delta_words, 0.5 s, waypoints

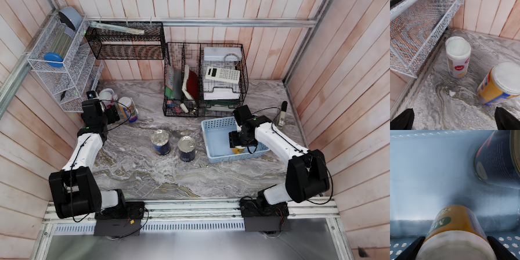R 211 854 462, -1 97 25, 100 -1 8, 66. L -406 763 566, -30 54 79, 94 2 34, 87. Camera 948, 1 85 53, 100 -1 0

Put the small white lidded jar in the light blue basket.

R left 2 down 36 away 2 ccw 1 close 15 L right 39 up 7 away 9 tipaway 12 ccw 1 tipleft 3
